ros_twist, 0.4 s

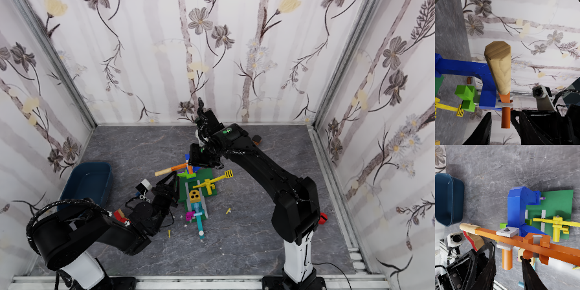R 352 16 223, 21 51 -84, 19 -86 -48, 27. L 319 86 183, 94 -33 7, -2 16 99, 28. Camera -128 -65 903, 64 0 -77, 0 -100 0

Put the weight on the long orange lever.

right_twist: {linear: {x: -0.017, y: -0.118, z: 0.042}, angular: {x: -0.14, y: -0.05, z: 0.02}}
right_gripper: {position: 0.028}
left_twist: {linear: {x: -0.106, y: -0.044, z: 0.034}, angular: {x: 0.10, y: 0.22, z: -0.17}}
left_gripper: {position: 0.029}
